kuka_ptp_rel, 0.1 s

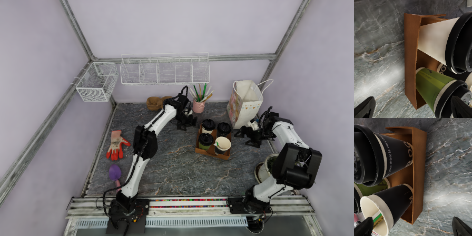R joints -21 94 71 -63 -34 -2, 317 -322 126, 25 50 -83, -23 -80 -56, 92. L joints -31 137 132 -70 29 -21, 407 -36 119, -6 -55 -84, -21 -81 55, 92. Camera -117 50 866, 63 1 -77, -1 -100 -2

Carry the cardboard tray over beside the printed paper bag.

R: PTP_REL {A1 0.10, A2 -0.14, A3 -0.22, A4 0.16, A5 0.04, A6 0.22}
R: GRIP(92.6)
L: PTP_REL {A1 0.05, A2 -0.15, A3 -0.17, A4 0.18, A5 0.13, A6 0.13}
L: GRIP(92.6)
